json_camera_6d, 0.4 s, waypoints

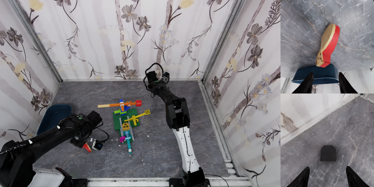R 165 -36 1111, 45 -1 89, 78 49 -39, 61. L -324 252 835, -37 47 80, -37 72 -59, 42. Camera 903, 0 -64 -77
{"right": {"position": [0.165, -0.036, 1.111], "rotation": [0.436, -0.871, -0.227, 0.779, 0.492, -0.389], "gripper": 0.061}, "left": {"position": [-0.324, 0.252, 0.835], "rotation": [0.852, 0.516, 0.094, -0.369, 0.716, -0.592], "gripper": 0.042}}

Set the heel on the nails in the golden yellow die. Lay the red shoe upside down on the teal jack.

{"right": {"position": [0.181, -0.021, 1.159], "rotation": [0.440, -0.872, -0.216, 0.779, 0.490, -0.392], "gripper": 0.062}, "left": {"position": [-0.336, 0.279, 0.876], "rotation": [0.851, 0.516, 0.093, -0.369, 0.716, -0.592], "gripper": 0.043}}
